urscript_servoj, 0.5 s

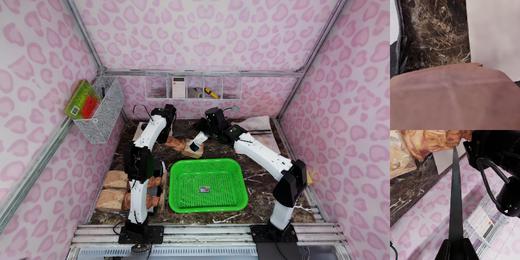R joints 40 105 100 -28 -1 -117, 416 46 280, 64 55 -54, 8 65 76, 15. L joints -14 125 121 -78 -20 -94, 456 248 142, 21 30 -93, 97 -17 16, 53. Camera -119 52 889, 65 0 -76, -1 -100 -1
servoj([0.6928, 1.8334, 1.7507, -0.4807, -0.0125, -2.0374]) # right
rq_move(214) # right
servoj([-0.2397, 2.1854, 2.1178, -1.3549, -0.3506, -1.6487]) # left
rq_move(107) # left

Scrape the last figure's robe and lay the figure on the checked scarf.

servoj([0.7153, 1.9436, 1.8298, -0.4609, -0.0211, -2.0364]) # right
rq_move(255) # right
servoj([-0.2401, 2.1807, 2.1148, -1.3484, -0.3491, -1.6562]) # left
rq_move(218) # left
